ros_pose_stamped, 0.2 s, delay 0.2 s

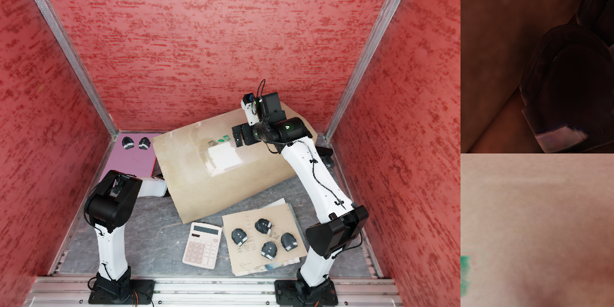R 426 -109 337, 68 31 -66, 41 -91 0, 90. L 473 98 36, 69 -42 -59, -53 -85 -1, 54. Camera -122 -45 878, 64 -1 -77, 0 -100 1
right_pose: {position: {x: 0.4259, y: -0.1091, z: 0.3375}, orientation: {x: -0.891, y: -0.192, z: -0.401, w: 0.089}}
right_gripper: {position: 0.0898}
left_pose: {position: {x: 0.4730, y: 0.0976, z: 0.0358}, orientation: {x: 0.856, y: -0.249, z: 0.437, w: 0.121}}
left_gripper: {position: 0.0542}

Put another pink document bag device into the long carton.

right_pose: {position: {x: 0.4258, y: -0.1091, z: 0.3374}, orientation: {x: -0.891, y: -0.192, z: -0.401, w: 0.089}}
right_gripper: {position: 0.0905}
left_pose: {position: {x: 0.4694, y: 0.0945, z: 0.0337}, orientation: {x: 0.858, y: -0.249, z: 0.430, w: 0.129}}
left_gripper: {position: 0.0660}
